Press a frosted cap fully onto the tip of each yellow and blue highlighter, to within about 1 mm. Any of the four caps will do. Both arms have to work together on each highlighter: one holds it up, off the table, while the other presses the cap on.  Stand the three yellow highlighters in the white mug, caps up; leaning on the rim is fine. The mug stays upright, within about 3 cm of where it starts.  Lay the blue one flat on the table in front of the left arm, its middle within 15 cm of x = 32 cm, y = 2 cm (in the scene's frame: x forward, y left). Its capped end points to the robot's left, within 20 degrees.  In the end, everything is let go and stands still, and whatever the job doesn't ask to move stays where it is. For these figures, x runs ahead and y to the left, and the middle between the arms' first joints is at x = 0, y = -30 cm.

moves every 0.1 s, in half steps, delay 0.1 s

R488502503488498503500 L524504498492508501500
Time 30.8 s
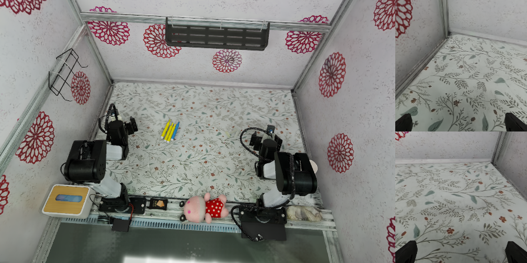C557 R590726390526532591597494475093 L410721409474534591596498528093

R478506506474498506500 L546508498486514501500
R455504514451494510460 L596516497470530502460
R435508517429494516460 L632516498460542501460
R426530508405494519460 L654520494452550502460
R427558486387496519475 L659534486444552504468
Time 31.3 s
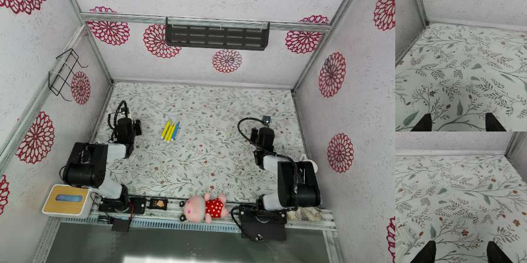C557 R582721397519548586598494482050 L426723409489545589599501512049

R427580464377496520484 L656550474438552505478
R424584452371494520500 L654558470434552507493
R421572444375494520500 L620574469440542507500
R421554442379494519500 L590580467450534506500
R435538437397496516500 L544574469464520507500
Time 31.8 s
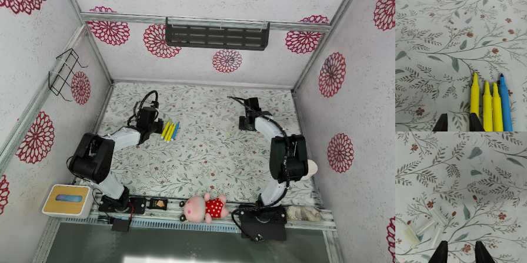C557 R567728404507591541600496491030 L458728409516569570597501477023

R449526432413496513500 L518558479478510504500
R470514426438498509500 L509528489490506503500
R485506437460500505500 L508510497
R492500448474502502500 L506504500
R494498468484502501500 L506504500
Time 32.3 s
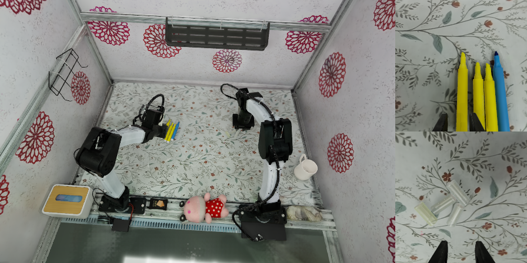C557 R560732399500600504600500494030 L460736406518577561596500472023

R492496479490500501500 L506504500
R493496485492500501500 L506504500
R493496490 L506504500
R496498494 L504502500
R498502496
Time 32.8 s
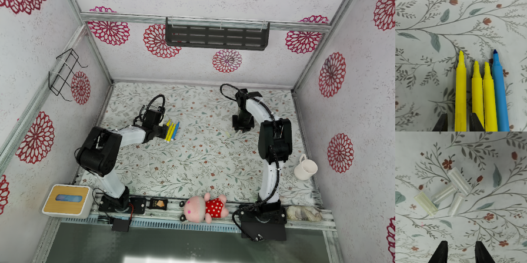C557 R559731397500600500600500494030 L461737405518578560596500471023

R500504498
R500504500 L500496502
hold
hold
hold
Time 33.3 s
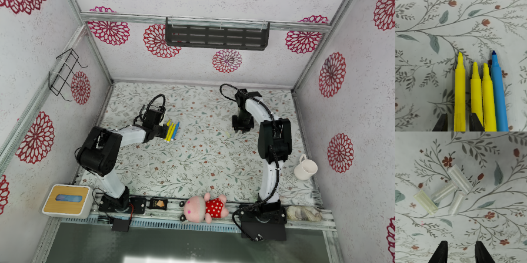C557 R559732396500600498600500494030 L461737406518578560596500471023

hold
R498510506502518500494 L500508502
R497520512500538500494 L500514504
R495534516500562500500 L501528508
R494544525500578500500 L501536512
R496540522504564500500 L501534512
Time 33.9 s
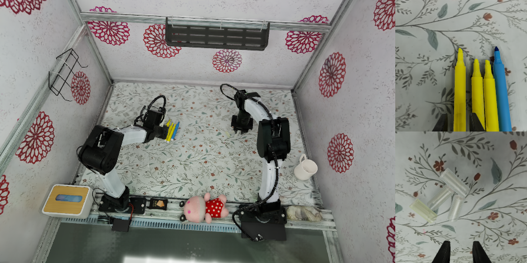C557 R559735397500600496597499476024 L461740406518579559596501471023

R497530518506544500500 L499530510
R499534514506524500500 L498524506
R500546506504514500500 L496524500
R502554498500508500500 L496522496
R502550496 L494520496
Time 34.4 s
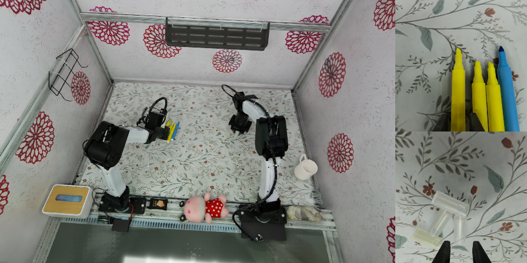C557 R558741400500600498589500454024 L462744407518578560596500470023

R502532500 L494516496
R502518500 L494512494
R502512498 L493512492
R504510494 L493512492
R503510492 L493512492
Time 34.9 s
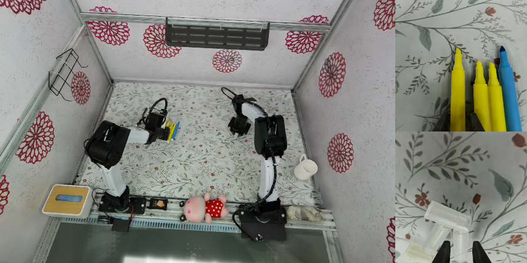C557 R558745400499600499588500453024 L462745408519578560595500470023

R503510492 L496510494
R504508494 L496506498
R502504498
hold
hold
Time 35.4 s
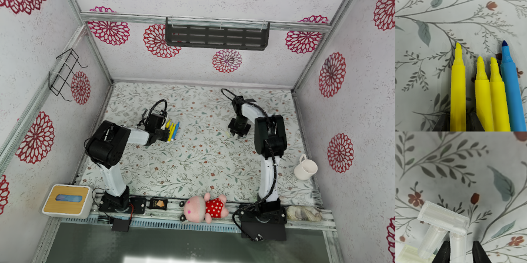C557 R558747399499600498588500453024 L462747407518578560595500470023

hold
hold
R500498500500500500475 L498500500500500500477
R500498500500500500475 L498500500500500500477
R500498500500500500486 L500500500500500500486
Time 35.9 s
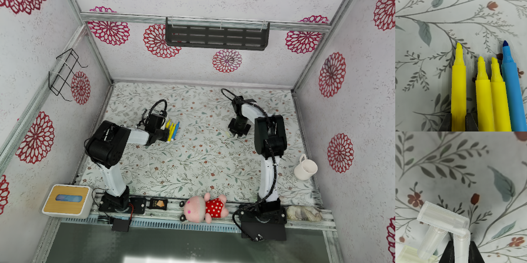C557 R558747399499600498588500453015 L462747407518578560596500470014

R500498500500500500486 L500500500500500500486
R500498500500500500486 L500500500500500500486
R500484500 L500496500
R500468500 L500490500
R488438503509502509490 L500478500
R477410510520506519490 L500464500
R448396522545516541490 L506448496500504500490
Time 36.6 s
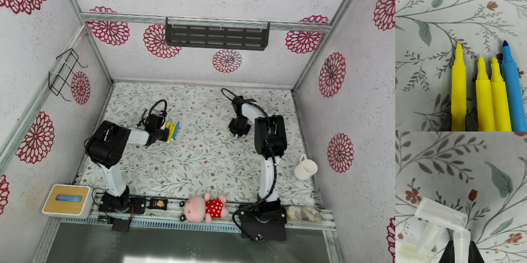C557 R558745399498600498588500452015 L462747407518578560595500470014

R422394526567526559490 L511430493500508500490
R402406534580532574490 L531416490504518498490
R388410557591534583490 L547410482504528498490
R378402578599534589490 L562412469504538498490
R376386588605536592490 L575416456502546500490
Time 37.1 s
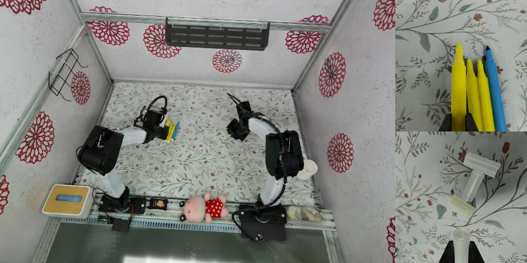C557 R545734395470590533571544445015 L464737404523578558593500463014

R377366594612538596490 L578416450502550500490
R379344594620540599490 L578416448500550498490
R380334582620540599490 L578414448500552498490
R383336569618540601490 L578414446500552498490
R395356540597530587490 L572418446502550498490
